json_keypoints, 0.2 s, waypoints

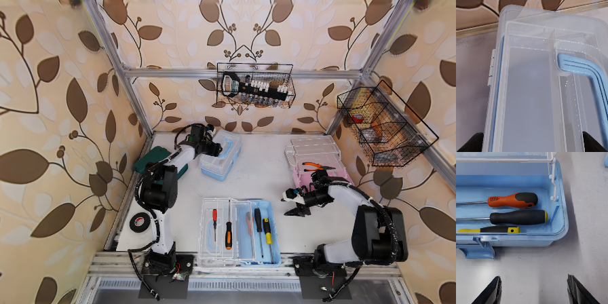R 211 -186 94, -2 76 -64, 100 2 -1, 55. L 523 144 123, 59 -41 -69, -41 -89 18, 78. Camera -130 60 882, 64 1 -77, 1 -100 0
{"right": {"points": [213.5, -278.1, 171.0, 173.4, -187.1, 94.0, 248.6, -185.6, 93.3]}, "left": {"points": [452.1, 193.1, 206.4, 503.0, 99.6, 132.4, 543.2, 187.5, 114.4]}}

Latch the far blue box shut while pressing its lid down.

{"right": {"points": [206.5, -277.6, 169.8, 165.6, -186.7, 92.9, 241.8, -185.0, 92.2]}, "left": {"points": [496.4, 219.0, 204.2, 529.2, 119.8, 131.9, 579.0, 184.6, 114.0]}}
